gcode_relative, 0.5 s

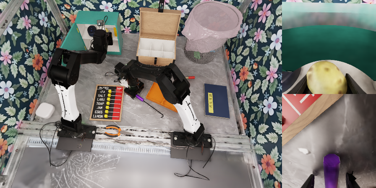R 235 12 18, -6 -8 -100, 82 -57 0, 46. L 572 225 167, 97 12 -22, 12 -99 0, 55. Camera -197 -49 878, 46 3 -89, 7 -100 0

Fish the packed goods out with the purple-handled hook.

T1 G91 G1 X-0.3 Y0.2 Z0.1 A0.0 B0.0 C0.0 S45.1
T2 G91 G1 X0.1 Y-0.2 Z0.0 A0.0 B0.0 C0.0 S50.3
